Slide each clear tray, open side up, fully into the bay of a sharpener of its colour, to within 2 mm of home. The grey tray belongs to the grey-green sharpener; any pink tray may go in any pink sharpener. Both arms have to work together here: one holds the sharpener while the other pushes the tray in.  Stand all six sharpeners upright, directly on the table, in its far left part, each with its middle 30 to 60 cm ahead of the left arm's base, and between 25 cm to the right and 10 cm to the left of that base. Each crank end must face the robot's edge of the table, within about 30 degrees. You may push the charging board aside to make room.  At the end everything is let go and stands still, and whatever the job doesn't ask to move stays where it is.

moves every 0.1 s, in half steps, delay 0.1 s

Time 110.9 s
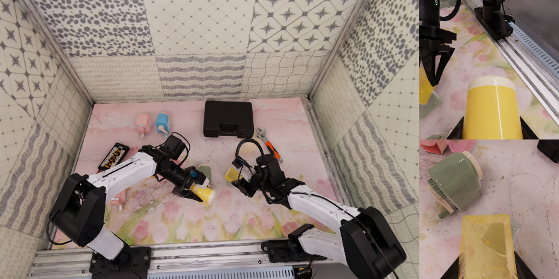C557 R524708339439568540556502582046 L495693318576555465459500409047

R466462539505450510490 L486442588498464493490
R467464538503450508490 L489444597501464493490
R470468532502454510490 L492450594501466493490
R474470525500458508490 L493454589501468493490
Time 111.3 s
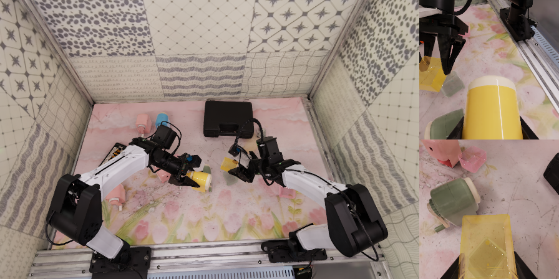C557 R519703349430565529539502592046 L492688329580556478476497403047

R481476515499464507490 L494458579501470493490
R483480509497468506490 L495460572503474491490
R487484505496474507490 L496460565505478491490
R490488502495478506490 L498462558505482491490
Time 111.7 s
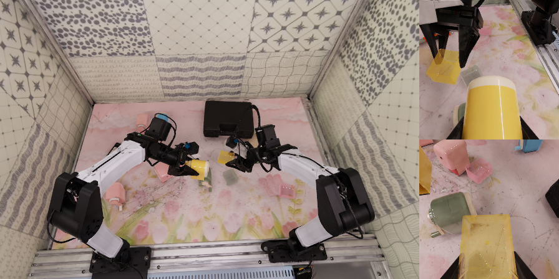C557 R516699354425563519525501597046 L490686339582556489490496401047

R490490490495484506490 L502464551505484491490
R487488485494488503490 L503466547505486491490
R484488479494492503490 L503466544505488491490
R482486481496494502490 L503466544507488493490
